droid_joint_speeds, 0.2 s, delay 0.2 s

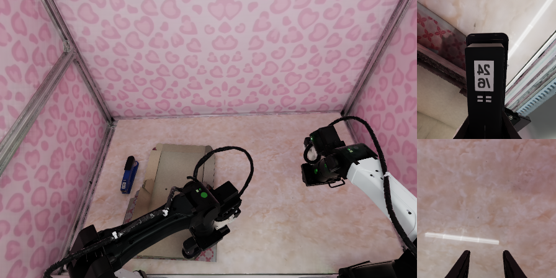R joints 12 81 70 -60 3 6, 307 -247 165, 33 2 -94, 9 -100 1, 35. L joints -56 84 69 -77 -1 5, 139 109 136, -2 3 -100, -87 -50 0, 25. Camera -100 65 897, 63 2 -78, -3 -100 -5

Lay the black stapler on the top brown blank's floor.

[0.00, 0.00, 0.00, 0.00, 0.00, 0.00, 0.59, 0.53, 0.00, 0.01, 0.02, -0.01, 0.43, 0.79]
